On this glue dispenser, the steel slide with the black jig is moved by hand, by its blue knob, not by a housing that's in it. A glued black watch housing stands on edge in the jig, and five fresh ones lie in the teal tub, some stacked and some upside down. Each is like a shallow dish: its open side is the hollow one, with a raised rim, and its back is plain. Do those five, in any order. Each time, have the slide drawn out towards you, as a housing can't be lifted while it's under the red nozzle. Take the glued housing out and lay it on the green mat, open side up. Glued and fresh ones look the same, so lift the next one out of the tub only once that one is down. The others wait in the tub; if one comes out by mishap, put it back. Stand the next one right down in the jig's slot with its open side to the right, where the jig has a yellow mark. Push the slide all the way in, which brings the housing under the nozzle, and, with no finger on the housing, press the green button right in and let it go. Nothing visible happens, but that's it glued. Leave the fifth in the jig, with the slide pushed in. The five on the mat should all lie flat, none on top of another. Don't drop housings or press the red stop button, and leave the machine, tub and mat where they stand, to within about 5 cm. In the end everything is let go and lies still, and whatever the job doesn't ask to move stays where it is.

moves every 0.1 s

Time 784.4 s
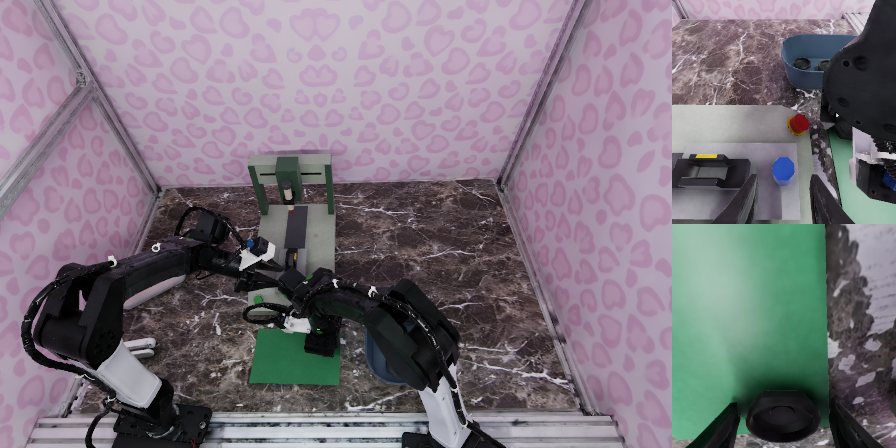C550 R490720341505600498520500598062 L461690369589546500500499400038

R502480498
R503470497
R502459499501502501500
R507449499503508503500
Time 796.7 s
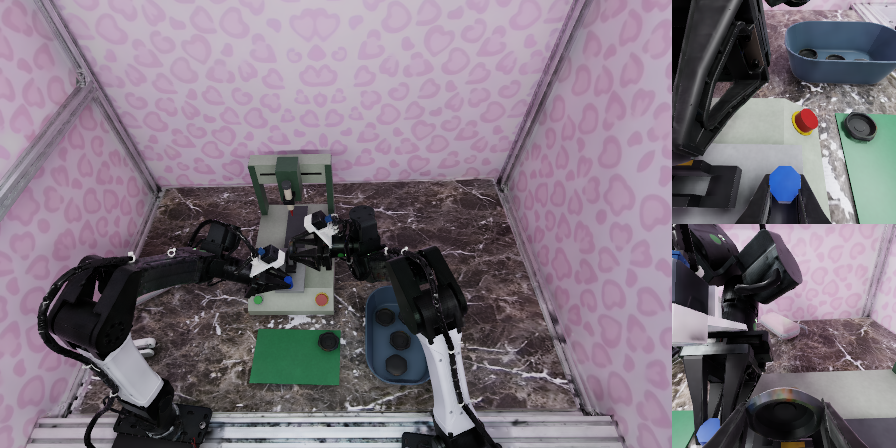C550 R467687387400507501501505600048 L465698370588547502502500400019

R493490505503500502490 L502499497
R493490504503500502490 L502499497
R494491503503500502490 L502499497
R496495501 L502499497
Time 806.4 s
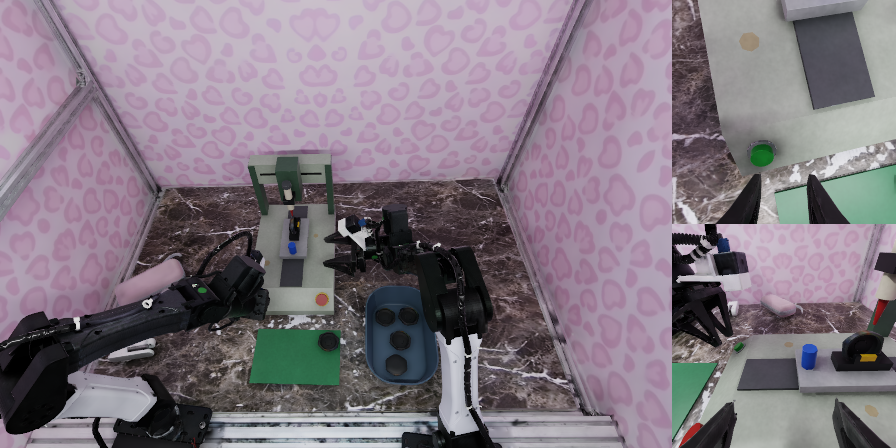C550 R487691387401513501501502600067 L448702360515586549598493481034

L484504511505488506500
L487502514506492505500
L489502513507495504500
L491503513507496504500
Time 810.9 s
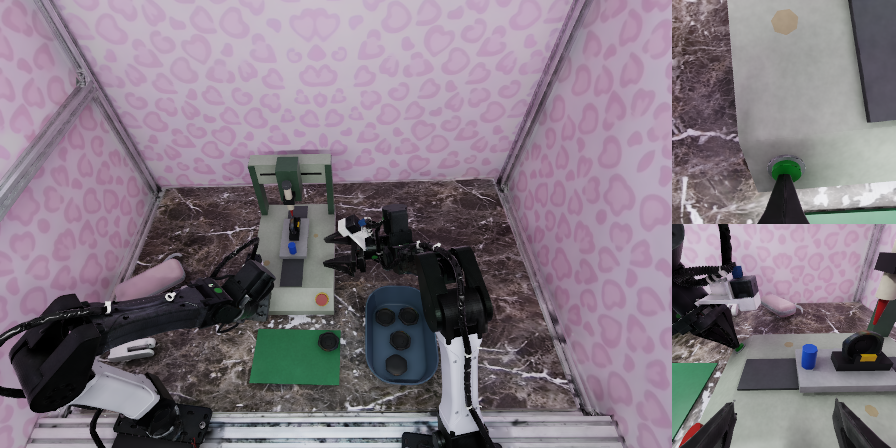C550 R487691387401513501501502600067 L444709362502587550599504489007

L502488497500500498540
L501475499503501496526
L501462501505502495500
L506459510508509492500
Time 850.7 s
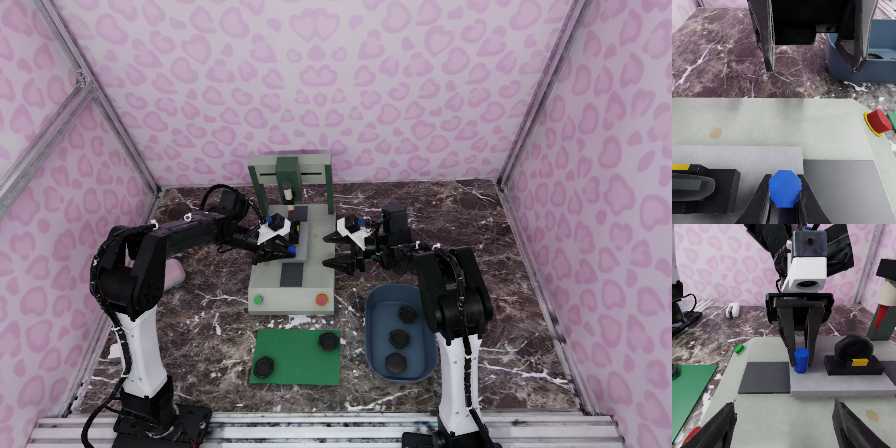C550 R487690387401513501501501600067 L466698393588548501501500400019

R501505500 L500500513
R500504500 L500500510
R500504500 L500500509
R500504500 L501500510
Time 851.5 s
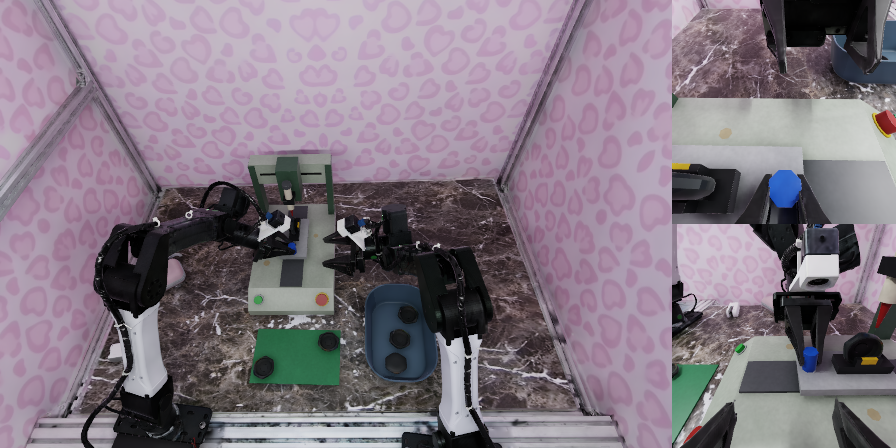C550 R487691387401513501501502600067 L466698395588548501502500400019

R500503501
R500503501
R500502501
R500502501
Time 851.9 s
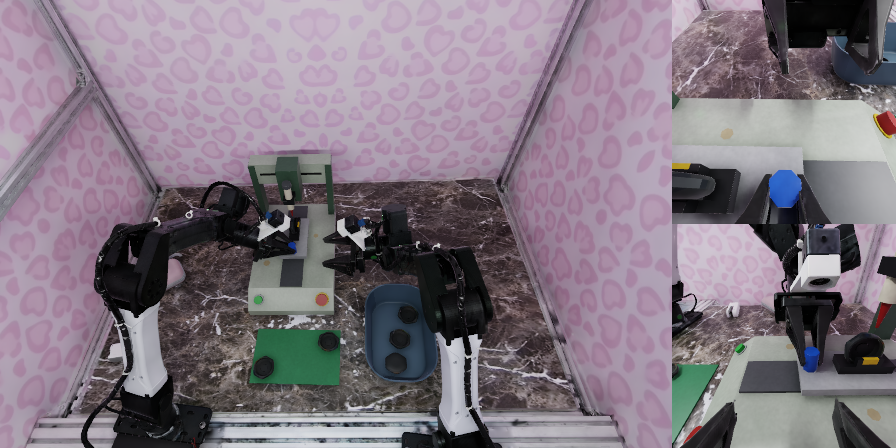C550 R487691387401513501501502600067 L466698396588547501502499400019

R500502501
R500502501
R500502501
R500502501
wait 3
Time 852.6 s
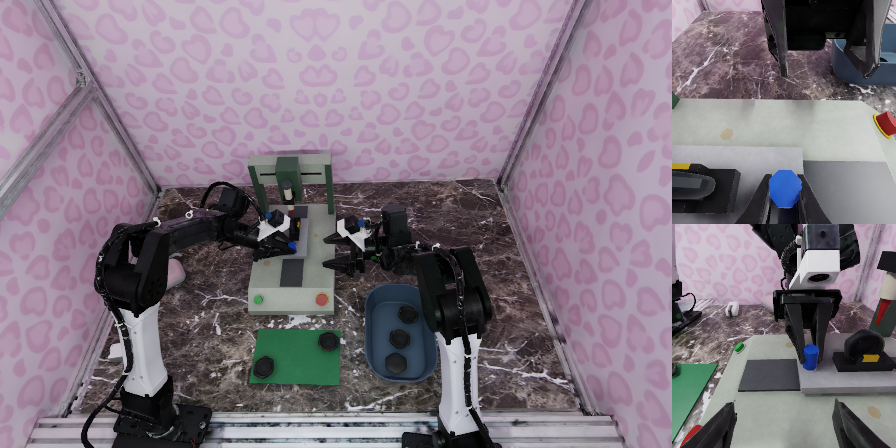C550 R487692387401513501501502600067 L466698396589547501502499400019

hold
hold
L500500500500500500517
L500500500500500500517
L490493502503500502511
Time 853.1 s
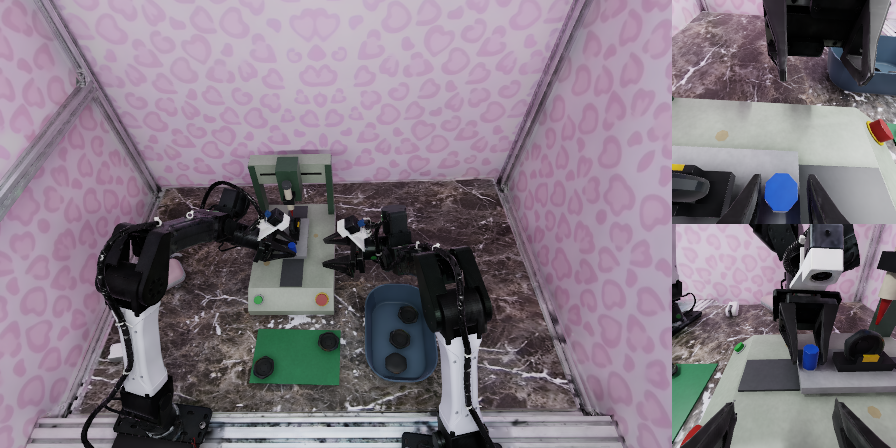C550 R487692387401513501501502600067 L467698395590544499502493400034

L480486504506500503500
L474482500505495505500
L469477497505490507500
L473479490505484509500
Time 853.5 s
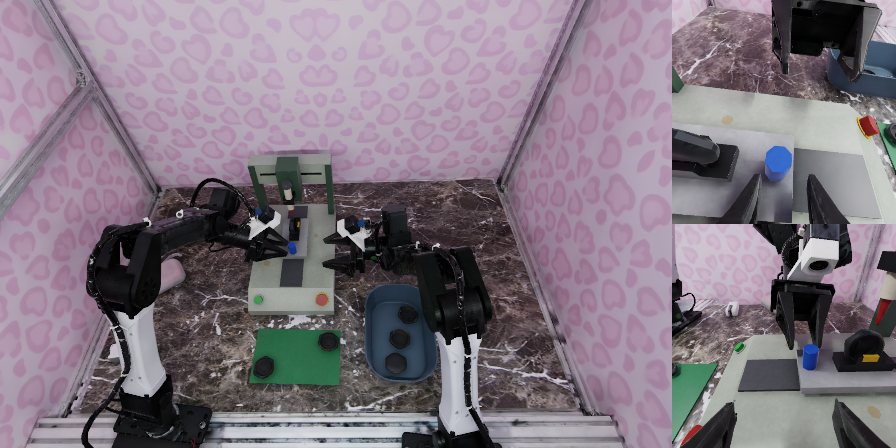C550 R487692387401513501501502600067 L461695393590544502508488401034

L478484486503480512500
L480491490503476513500
L480496496503474514500
L481498498503472515500
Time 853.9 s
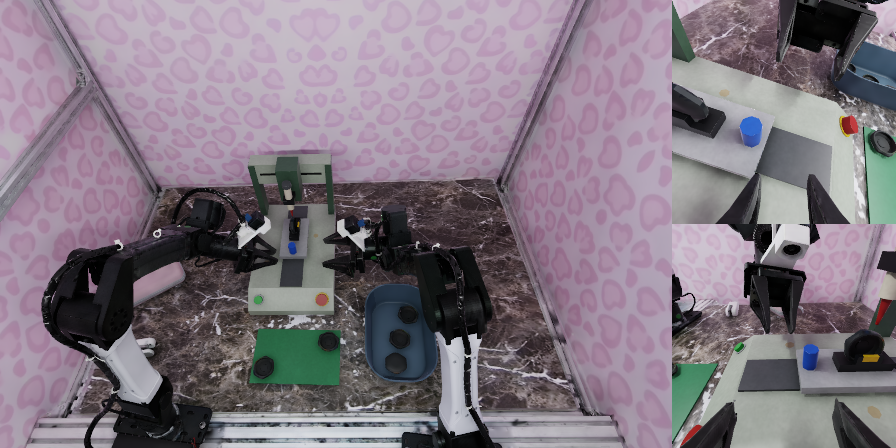C550 R487692387401513501501502600067 L455693385584552515529481406034

L482497499503472515500
L482497499503471515500
L481498499504470515500
L480500498503470516500
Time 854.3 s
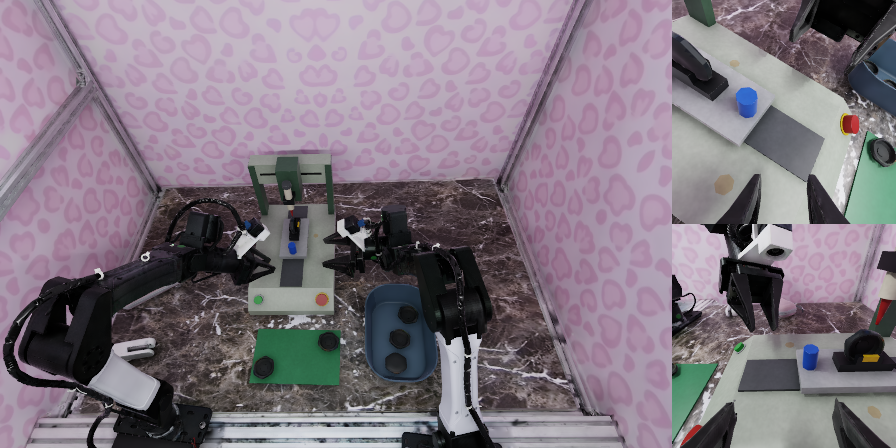C550 R487692387401513501501502600067 L454693378573561529551478417034

L480501498503470516500
L479502498503469516500
L478504497502468516500
L477504495502468516500
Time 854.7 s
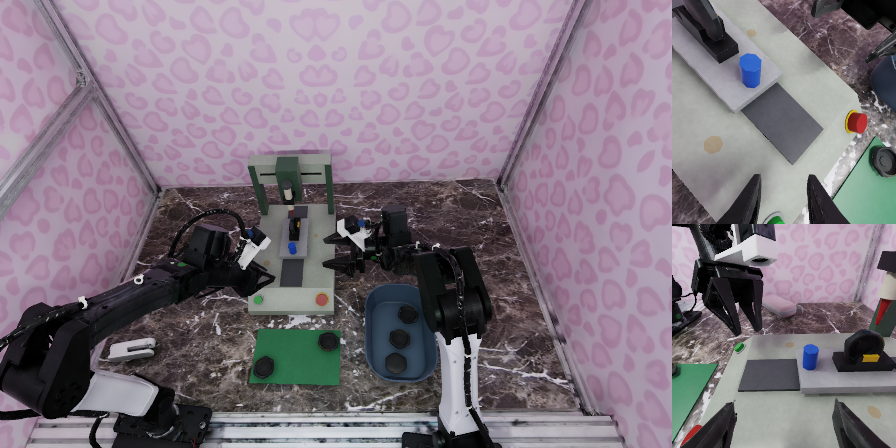C550 R487692387401513501501502600067 L453694372559571540571479433034

L476504495502467516500
L474505493501467516500
L472505492501467516500
L470505492501467516500
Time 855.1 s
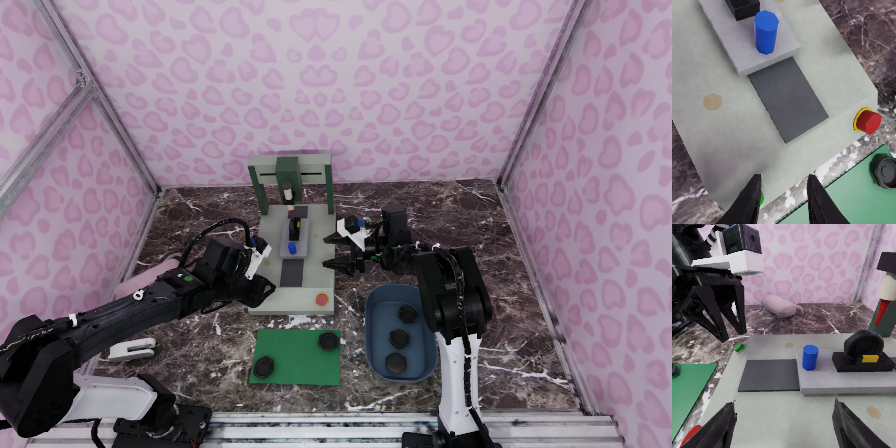C550 R487691387401513501501502600067 L453697366541579546587482454034

L470504491501467517500
L470507493502468516500
L471506497503471515500
L473503504505475514500
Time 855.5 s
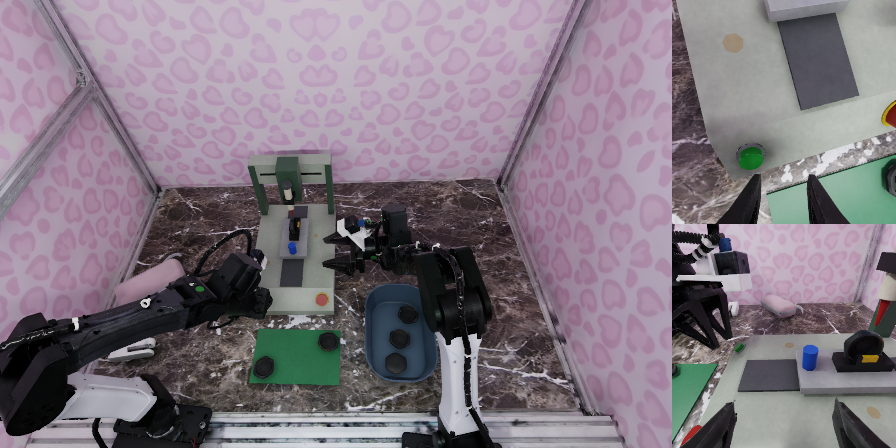C550 R487691387401513501501502600067 L450702359521586546597488478034

L476502510507482512500
L481498514509489510500
L484495517511493508500
L486496517511496508500
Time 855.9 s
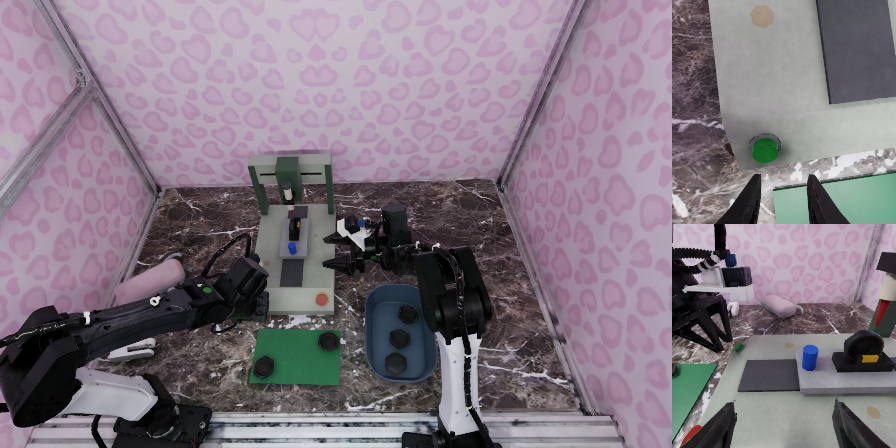C550 R487691387401513501501502600067 L448705359513588545599491488034

L487498517511497508500
L487500516511498508500
L487500515510499508500
L487497514510499508500
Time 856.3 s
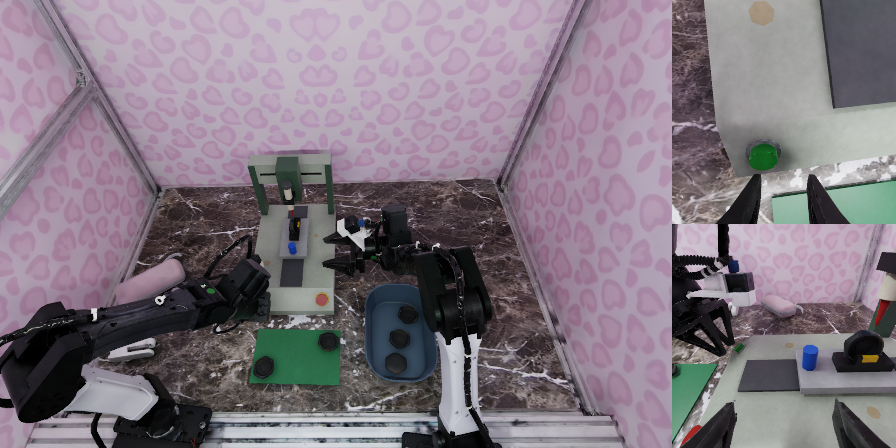C550 R487691387401513501501502600067 L448707360513588546599491489034

L488494513511499508500
L487493513511499508500
L486493512510499508500
L485493512510499508500
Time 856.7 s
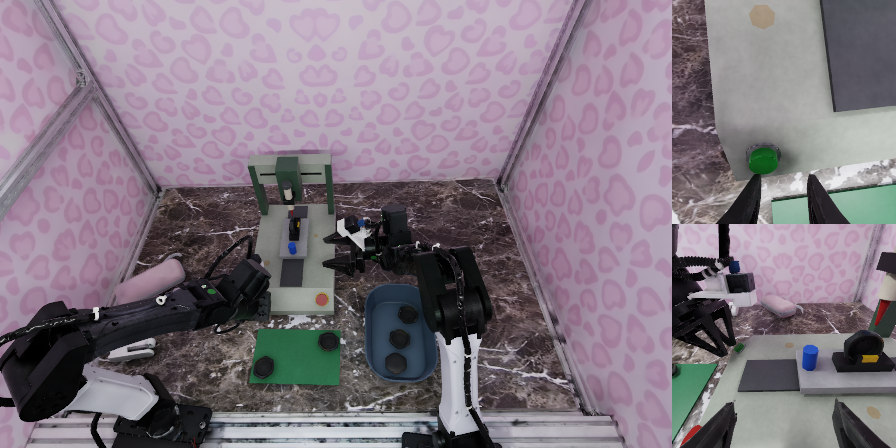C550 R487691387401513501501502600067 L448707360512587547599492489034

L487493511509499508500
L489492510508499507500
L492492509507499505500
L494494506505499503500
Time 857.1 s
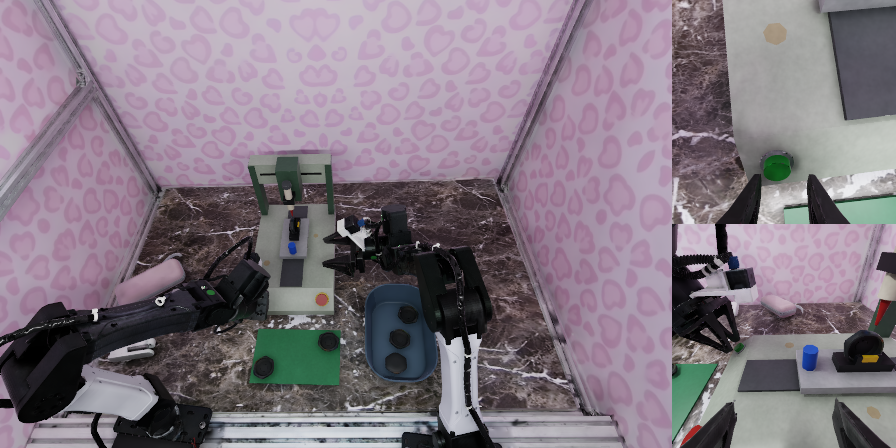C550 R487691387401513501501502600067 L446706362508585552599497489034

L496496504503499502500
L498499501
hold
hold
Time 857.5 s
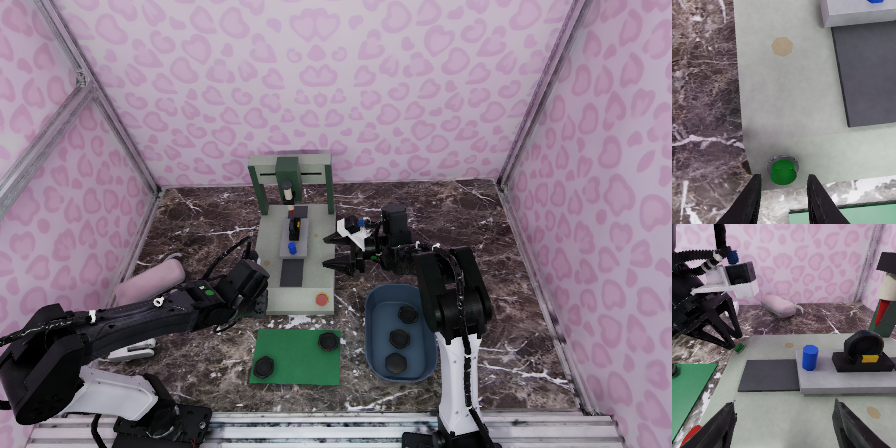C550 R487691387401513501501502600067 L445705363507584554599499489034

L500502499
L500502499
L500502499
L500502499
L501502499
L500501499
L500501499
L500501499
L500502499
L500501499
L501501499
L500501499
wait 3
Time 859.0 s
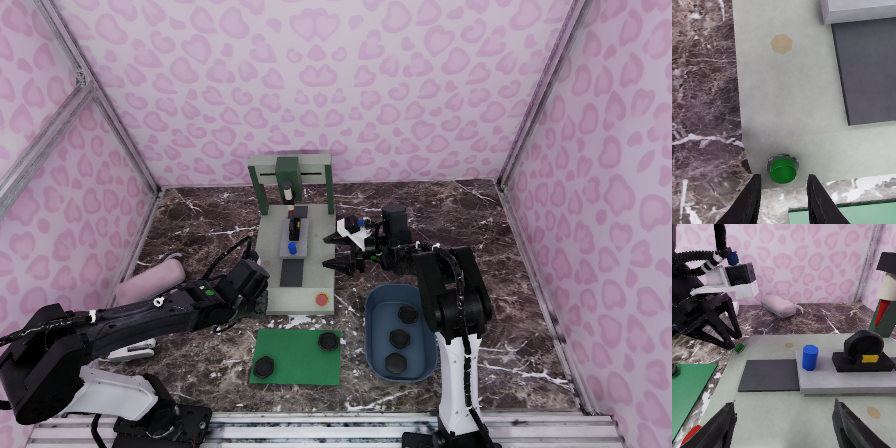C550 R487691387401513501501502600067 L445705363507584554599499489035

hold
L500500500500500500465
L501500500500500500465
L501500500500500500486
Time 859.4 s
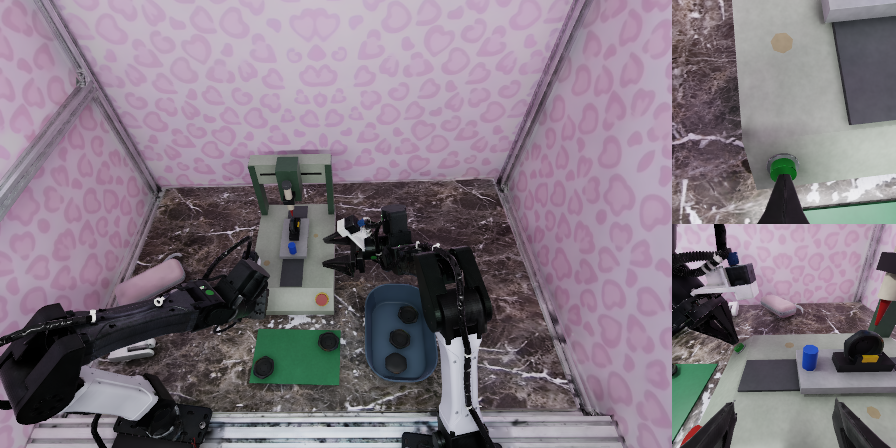C550 R487691387401513501501502600067 L445705363507584554599499489000

hold
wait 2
L501501500
L501503500499499501500
L500506500498499502500
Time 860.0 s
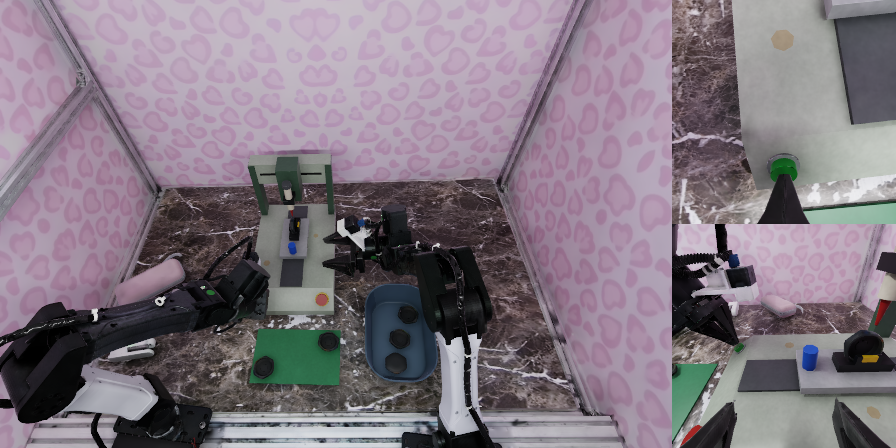C550 R487691387401513501501502600067 L445706363506585553599500489000

L500507500497499503500
L500507501498499503500
L501505501498499502500
L500506501
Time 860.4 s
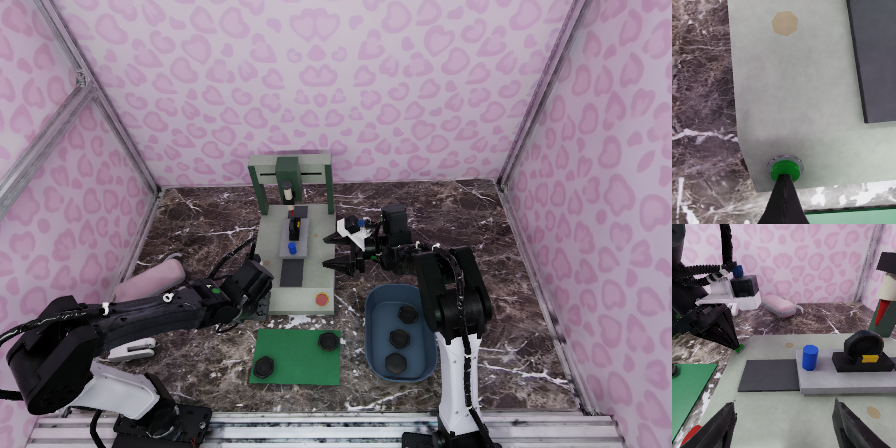C550 R487691387401513501501502600067 L444709362503587550599502490000

L499507500498500503500
L498510499498500503500
L498513498497500504500
L498513498497500504500
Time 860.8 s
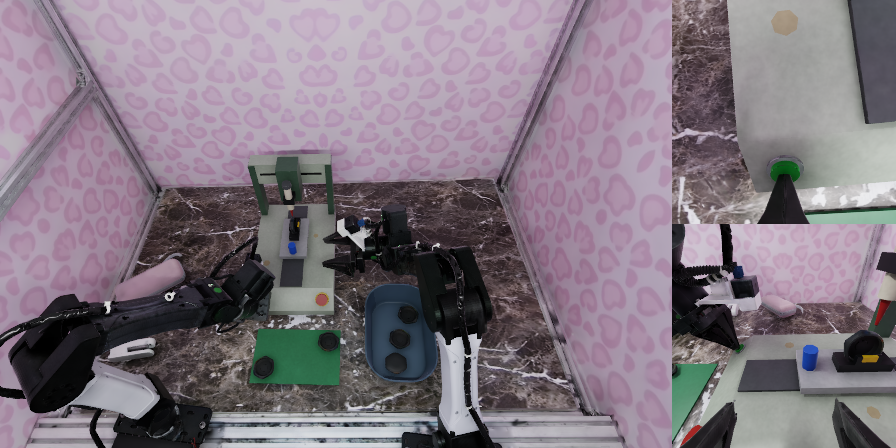C550 R487691387401513501501502600067 L444709362502587550599504490000

L498513498497500503500
L498513498497500502500
L498513498497500502500
L498513498497500502500
L499513498497500502500
L499513498497500502500
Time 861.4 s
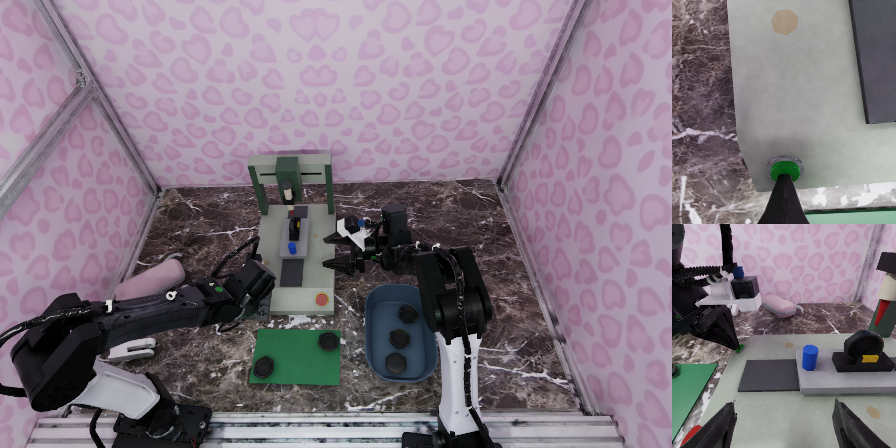C550 R487691387401513501501502600067 L444709362501587549599504490000

L498513498497500502500
L498513498497500502500
L500501497499500500540
L501488497501500498540
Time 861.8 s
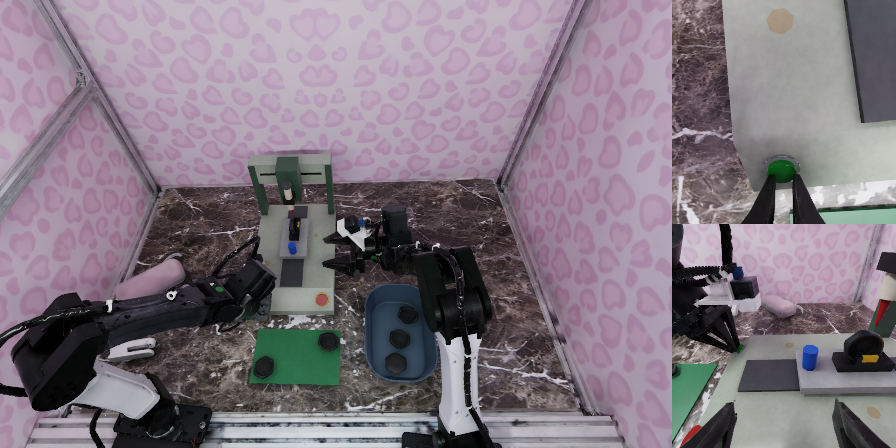C550 R487691387401513501501502600067 L445709362502587549599504490026

L500475498504502496525
L500461501507503494500
L504458510509510491500
L506463516509517491500
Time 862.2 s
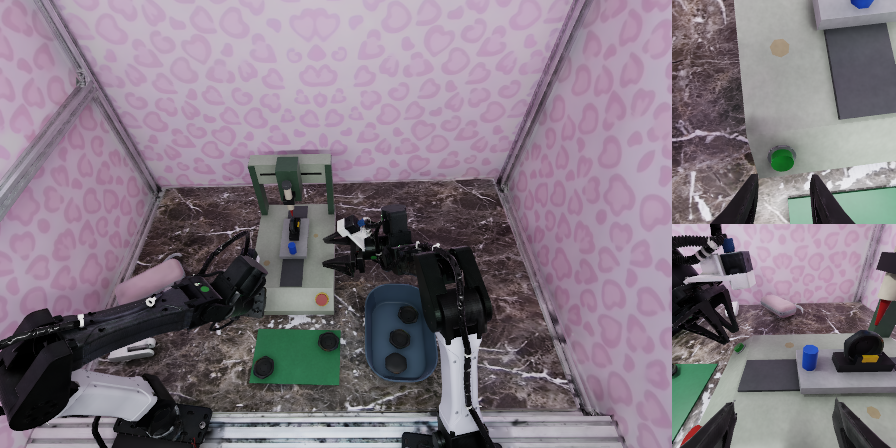C550 R487691387401513501501502600067 L444700362509585553599498487039

L507474521509523492500
L512479522510528492500
L516481522511531492500
L517482521511533492500
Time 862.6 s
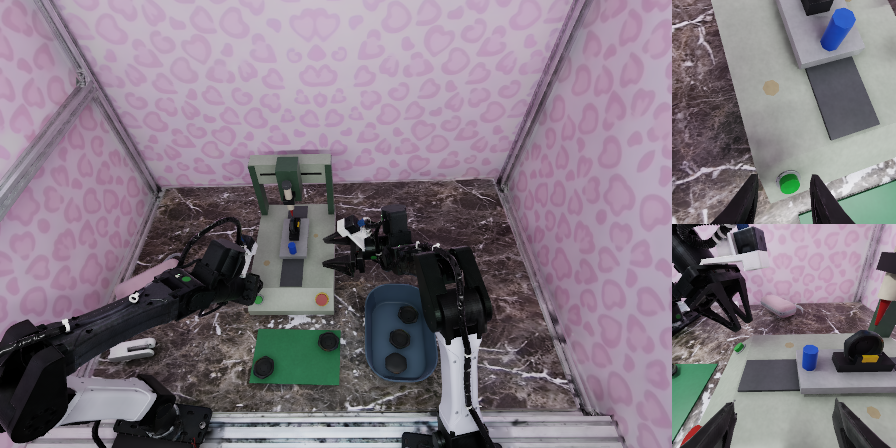C550 R487691387401513501501502600067 L444696369525580554594492468039

L518483520511534491500
L519484520512534491500
L522485520512535490500
L524481522514535489500
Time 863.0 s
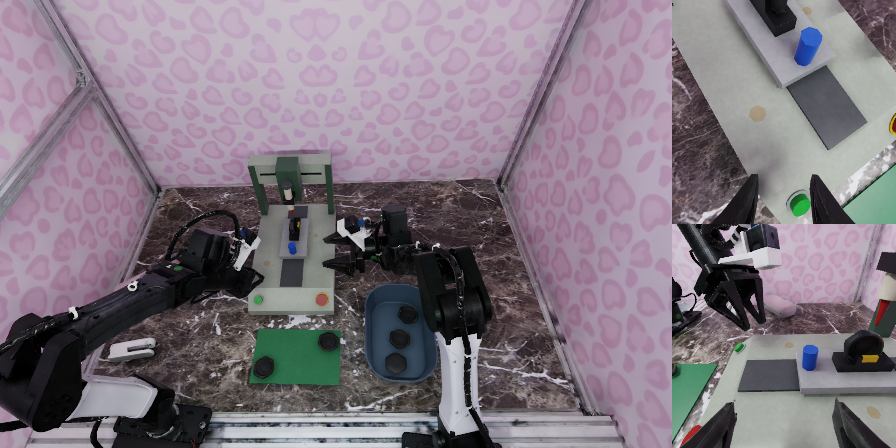C550 R487691387401513501501502600067 L445696375544576547582488444039

L525477524515535488500
L525474525516534488500
L525476523516534488500
L524478521516534488500
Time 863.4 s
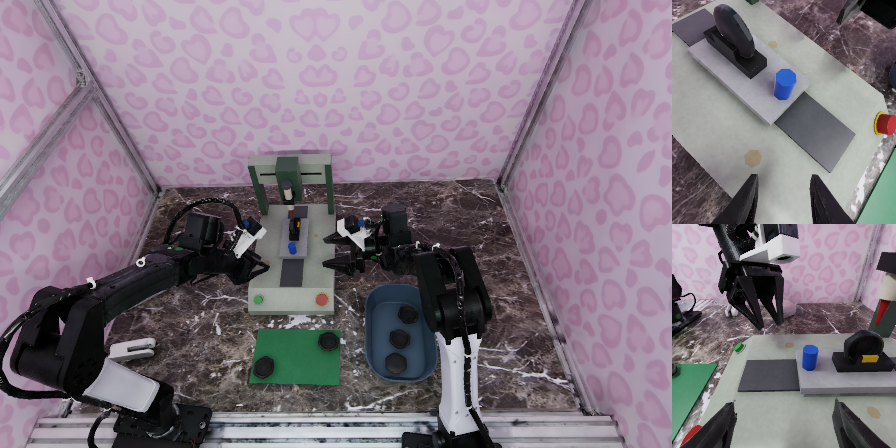C550 R487691387401513501501502600067 L449694383562568538562486423039

L523481519515534488500
L522483518515533488500
L521485516514533488500
L519487513512533488500
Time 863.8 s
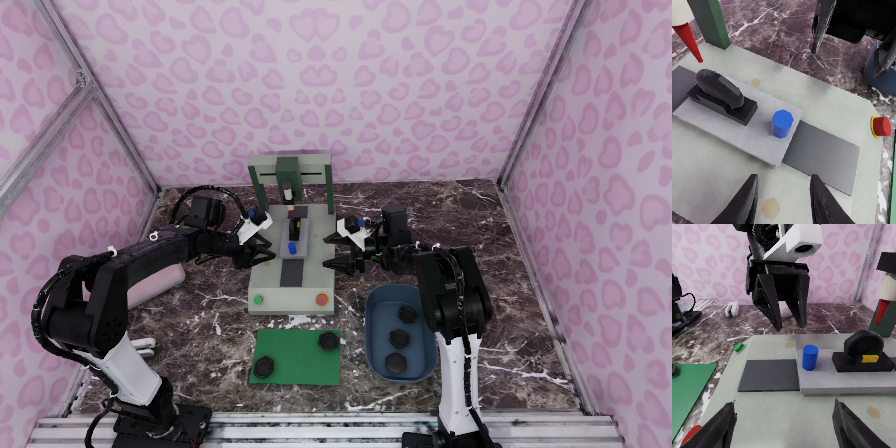C550 R487691387401513501501502600067 L454692391577559525538490408039

L519488511511533488500
L518490509510532488500
L520497502508527490500
L520503496506521491500
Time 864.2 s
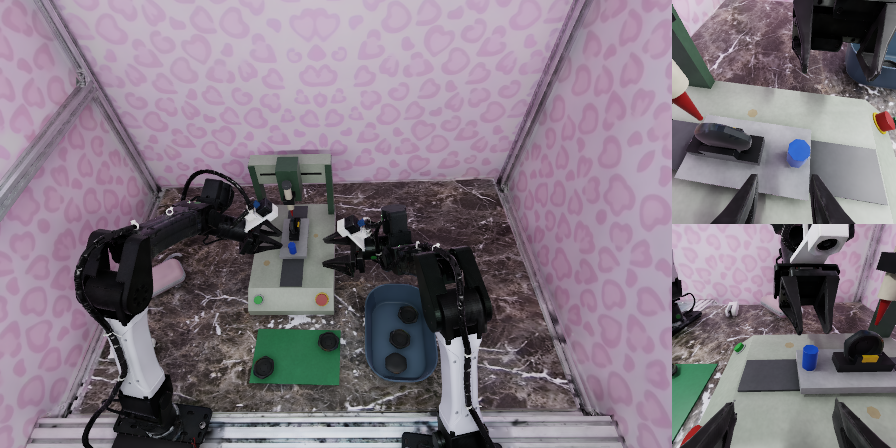C550 R487691387401513501501502600067 L458692398585552509512497401039

L516504490503515493500
L514504491502510494500
L516502493502507494500
L516501495502505494500
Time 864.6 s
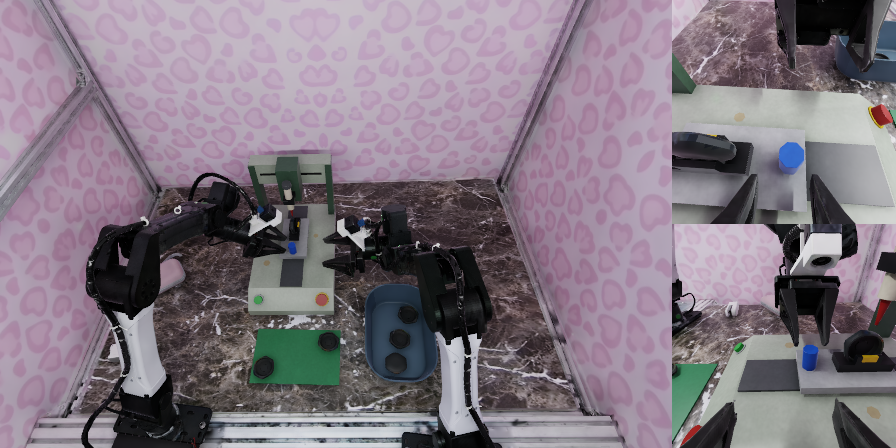C550 R487691387401513501501502600067 L461695397586551503505498400039

L513501496502504494500
L511504495500503495500
L510506494499503496500
L511507494498503496500
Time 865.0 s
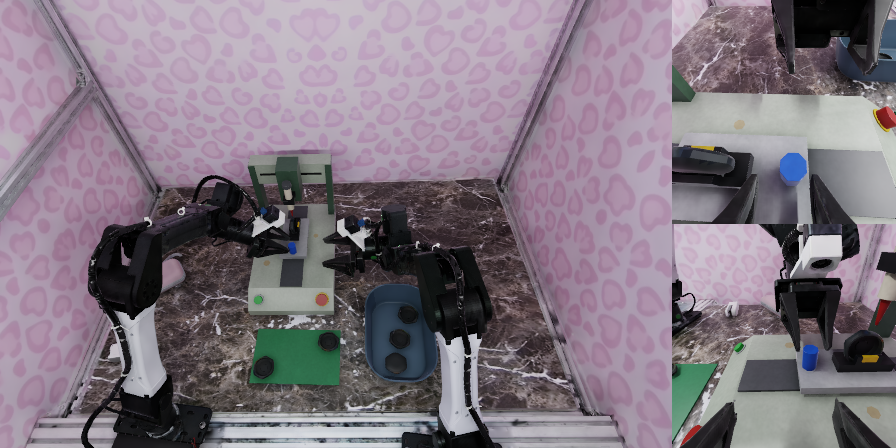C550 R487691387401513501501502600067 L463696397587550504504501400039

L512508494498503496500
L511509494498502496500
L509507494498502496500
L507504494498502496500
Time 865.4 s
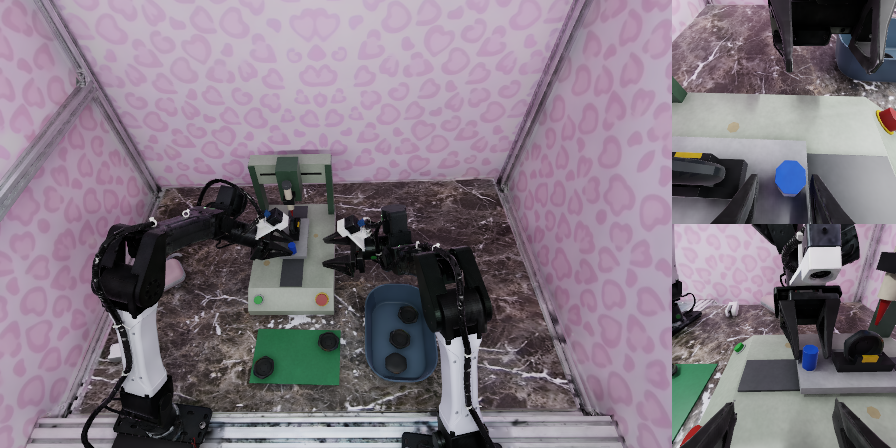C550 R487691387401513501501502600067 L464698397587549503504500400039

L506502496499502496500
L505502495499502497500
L505502494498502497500
L505502494498502497500
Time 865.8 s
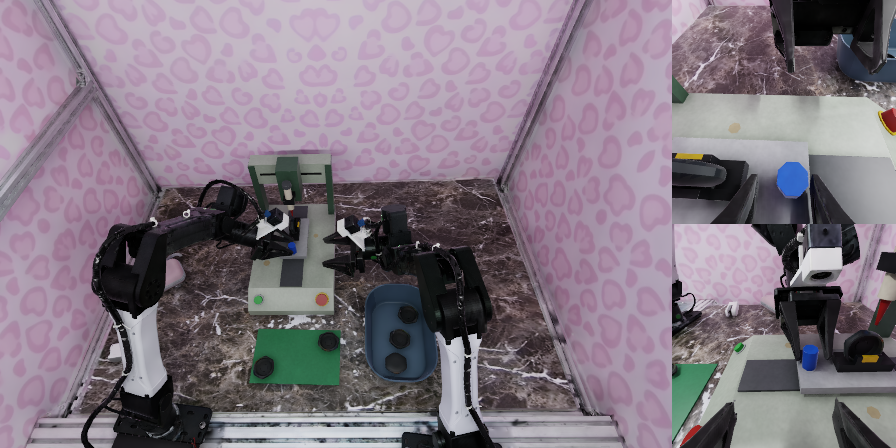C550 R487691387401513501501502600067 L465698397587549503504500400039

L505501494498502497500
L504500496499502497500
L502499498
hold
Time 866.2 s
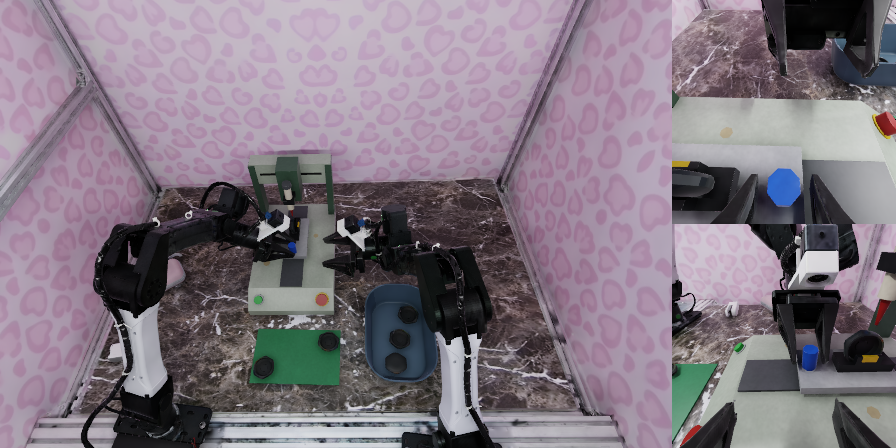C550 R487691387401513501501502600067 L466698395588547501502499400039

hold
hold
hold
hold
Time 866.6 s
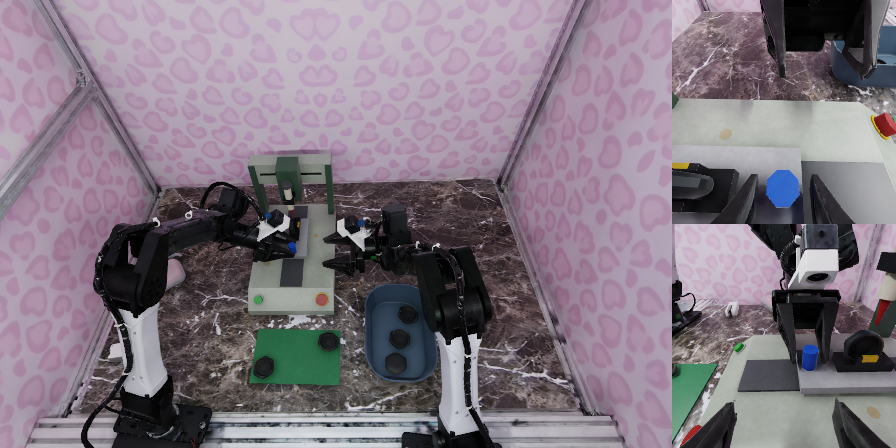C550 R487691387401513501501502600067 L466698395589546501502498400039

L499500500500500501474
L499500501500500501474
L499500500500500501486
L499500500500500501495
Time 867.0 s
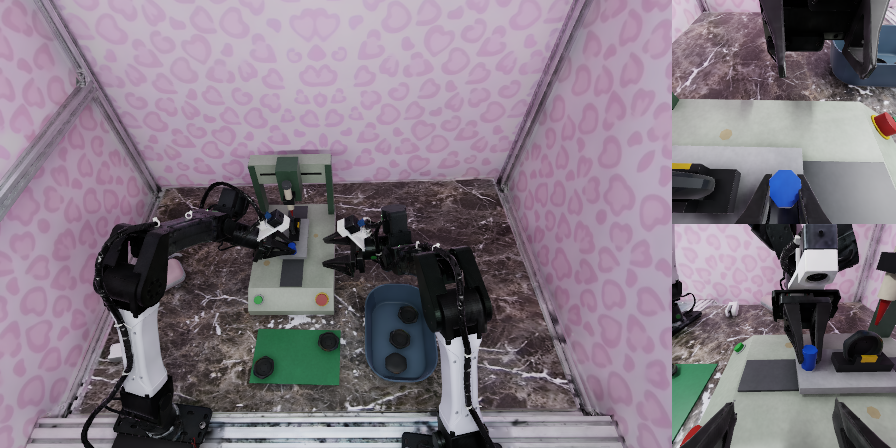C550 R487691387401513501501502600067 L466698395589546501502499400019

L499500500499500501495
L499501500499499501495
L500500500499499501505
hold
L499501485
L499501470
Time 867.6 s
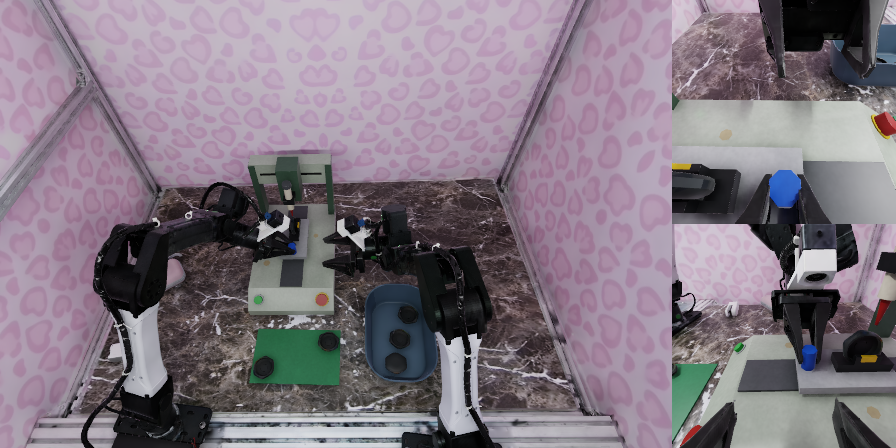C550 R487691387401513501501502600067 L466698394589546501501500400019

L499501469
L499501464
L499501463
L499501467
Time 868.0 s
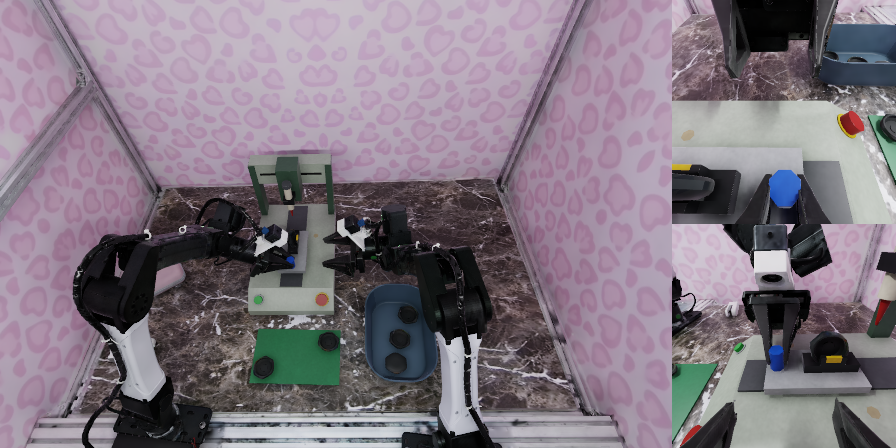C550 R487691387401513501501502600067 L466698383589546501501500400019

L499501465
L500501463
L500501467
L500501474
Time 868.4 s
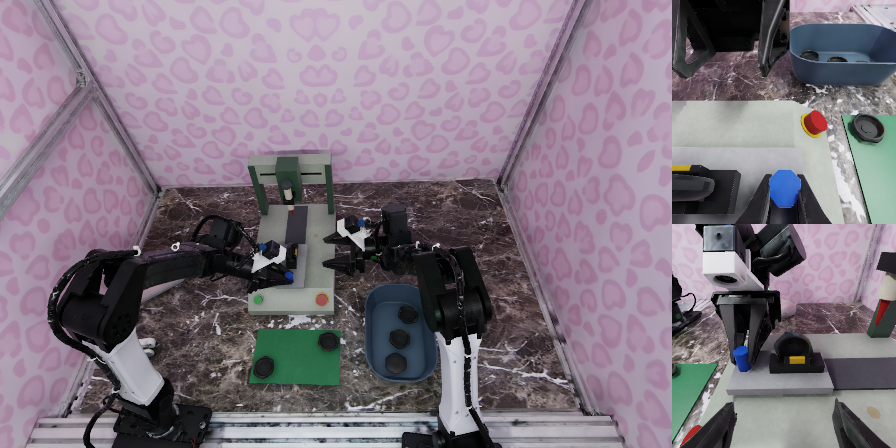C550 R487691387401513501501502600067 L466698373589546501501500400019

L500500481
R491501499500500502500 L500500486
R482503499500500503500 L500500490
R475505499500500504500 L500500495
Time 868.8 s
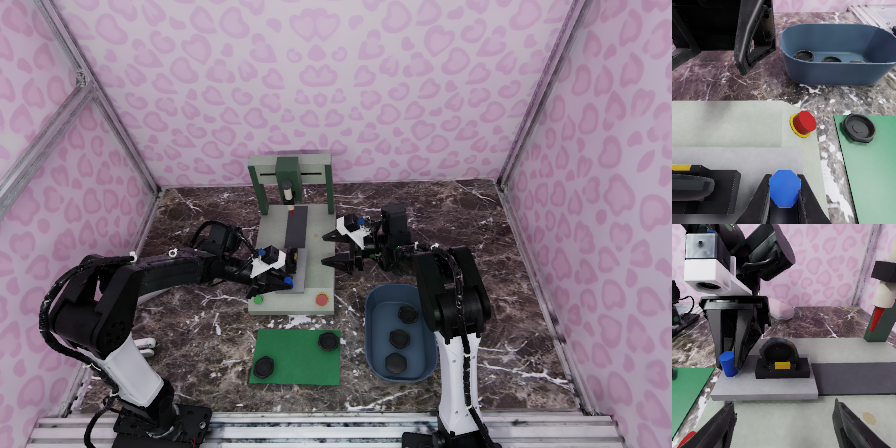C550 R485690388401511501502501600067 L466698370589546501501500400019

R469509496499500504500 L500500495
R467509496499500504500 L500500495
R470506499500501505500 L500500496
R474504501500502504500 L500500497
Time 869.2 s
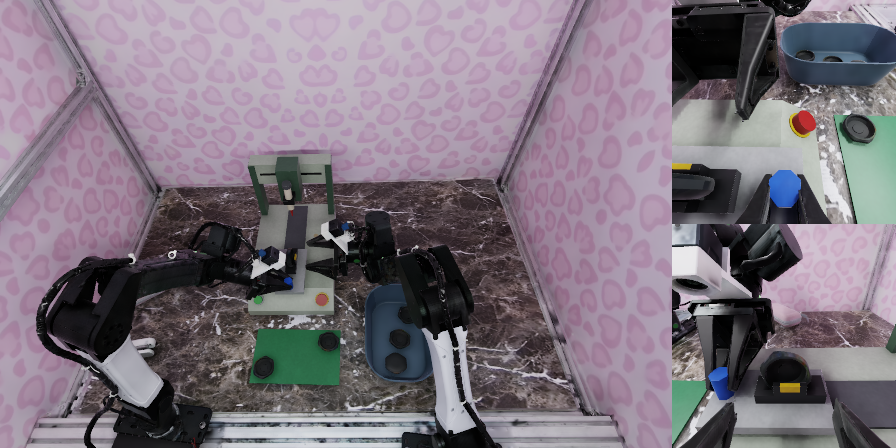C550 R475694386400507498499504600067 L466698369588547502502500400019

R477502502501503503500 L500500497
R484499503502503502500 L500500497
R485497504503503502500 L500500497
R486498505503503501500 L500500497
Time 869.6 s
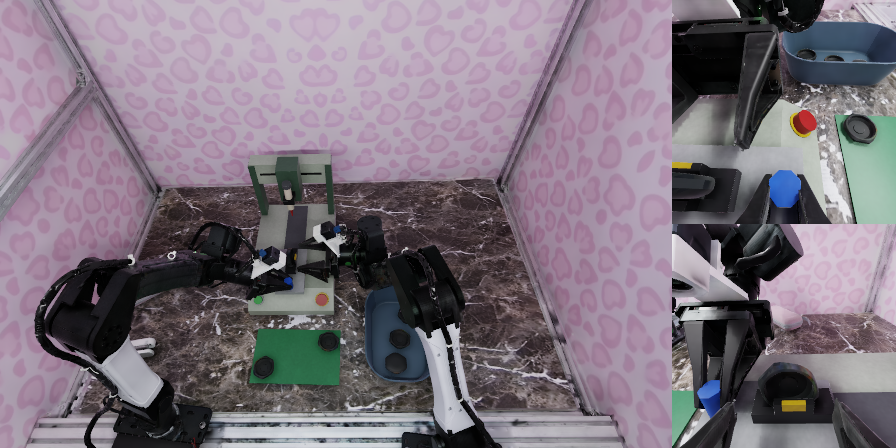C550 R470694386400505499499504600067 L466698369588547503503500400019

R486500505502502501500 L500500497
R489501503 L500500497
R489501503 L500500497
R489502503 L500500497
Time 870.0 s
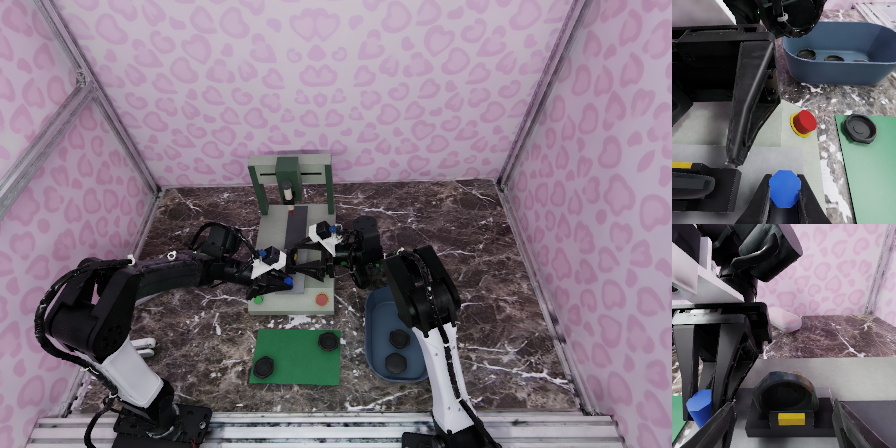C550 R468695386400505499499504600067 L466698369588547503503500400019

R488501503 L500500498
R487502502 L500500498
R490501502
R492501502
